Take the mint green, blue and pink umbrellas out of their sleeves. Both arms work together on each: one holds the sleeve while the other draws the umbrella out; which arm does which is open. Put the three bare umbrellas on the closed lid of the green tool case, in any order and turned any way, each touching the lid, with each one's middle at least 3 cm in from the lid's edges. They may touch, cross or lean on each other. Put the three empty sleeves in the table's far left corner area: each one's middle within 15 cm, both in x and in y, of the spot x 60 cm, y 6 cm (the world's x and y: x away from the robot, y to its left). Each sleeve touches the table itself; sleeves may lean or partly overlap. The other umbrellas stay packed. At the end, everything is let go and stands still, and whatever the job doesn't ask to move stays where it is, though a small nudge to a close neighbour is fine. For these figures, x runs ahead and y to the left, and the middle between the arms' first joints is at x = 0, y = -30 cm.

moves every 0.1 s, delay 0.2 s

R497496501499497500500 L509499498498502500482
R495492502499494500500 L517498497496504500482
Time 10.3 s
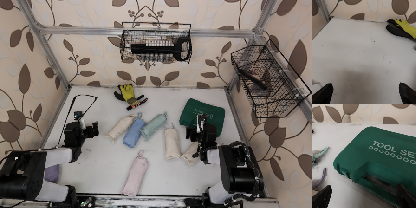C550 R558708383491542590600506507097 L407702382489548587599500513097

R490487503498489499500 L530494495494507500490
R486482505498485499500 L538487495493509500500
R484477506499482499500 L542482496493509500500
R483476507500481499500 L541485495492509501500
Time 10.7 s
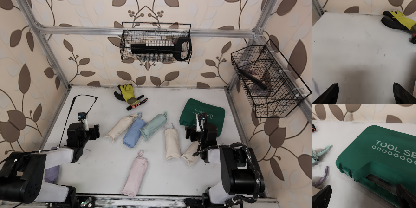C550 R557707383487545588599506511097 L413703380494554584600501506079

R481478506499480498500 L540491492490508501500
R480480505499479498500 L540494490488508502500
R484483503500483498500 L527494492491505501500
R485484502500483499500 L528495493492505502500
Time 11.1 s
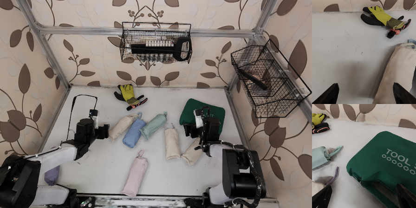C550 R553702386474548584596506527097 L428700378505560580600502493079

R485485502499483498500 L530500492491506502500
R484482504500481498500 L538501492490508503500
R487484504500484499500 L531500495493506502500
R486489502499484499500 L529503495492505503500
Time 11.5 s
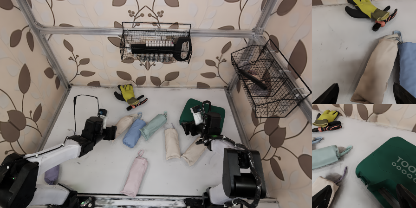C550 R549699387462550578591505541097 L439699375510568573599503483079

R485492501498483499500 L531505494492506503500
R483489503498481498500 L538506494491507504500
R486489502499484499500 L532503495493506503500
R485488501499483499500 L527502496494505503500
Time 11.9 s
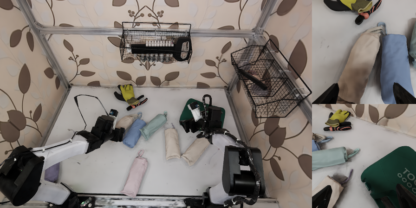C550 R545695389453552571585504553097 L450701373515574565596504474079

R485490500498482499500 L522502497494504502500
R485489501499482498500 L522502498495504502500
R486490500499484499500 L520501497496503502500
R486491498499484499500 L514499498497502501500
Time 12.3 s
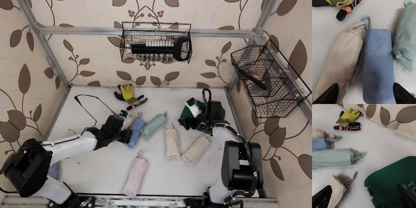C550 R542692391444554563576503565097 L459703371517579559594505466079

R486492498499484500500 L508498500
R486491499499485500500 L504497502
R487492498499486500500 L505496502
R487492498499487500500 L505496502
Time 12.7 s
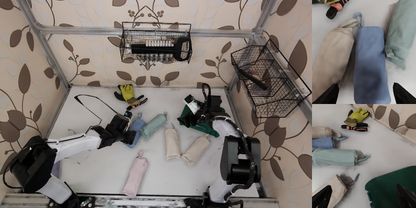C550 R540690393438556555568502574097 L462704370517581556593506463079

R487492497499487500500 L505495503
R486492497499487500500 L504496503
R487493497499489501500 L504496503
R489495496499492502500 L504495503
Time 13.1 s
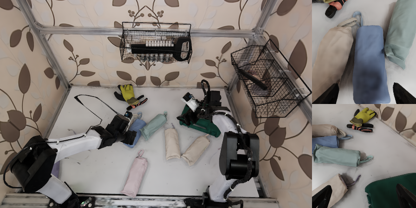C550 R538688394435558549561501580097 L463704370517581556593506463079

R491497495499494502500 L503496503
R492497496500495503500 L502497502
R493495498500496503500
R493495499500496503500
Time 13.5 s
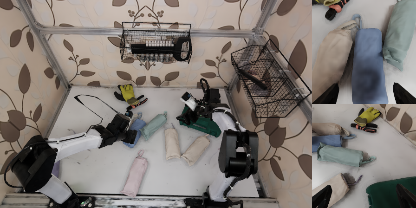C550 R537687393433559545557501582097 L464703370518581556593505463079

R494495499500497502500
R496497499
R498498499
hold
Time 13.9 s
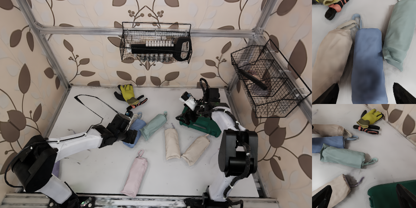C550 R535687393431558543554503584097 L464703370518581556593505464079

hold
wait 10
L502510502
L503519503
L505527504
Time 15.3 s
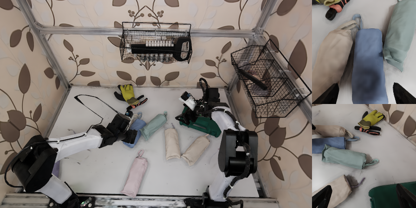C550 R535686393430557542554503584097 L464703370517581556593505464079

L504529503500499500500
L503527502
L502522501
L501518501
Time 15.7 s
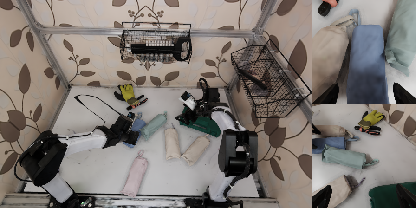C550 R535686393430557542554503584097 L465710372516582555593506464079

L500515500
L500515499
L499515498
L499516498
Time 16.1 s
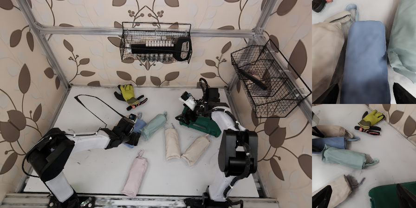C550 R535686393430557542554503584097 L467714373517581556593506464079

L498516498
L497514497
L497510496
L496508496
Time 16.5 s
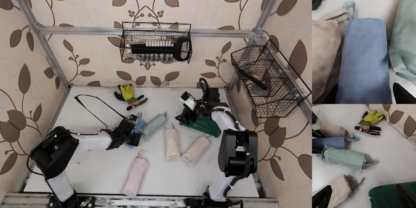C550 R535686393430557542554503584097 L468717374517581556593505464079

L496507496
L496507495
L496508495
L496507496
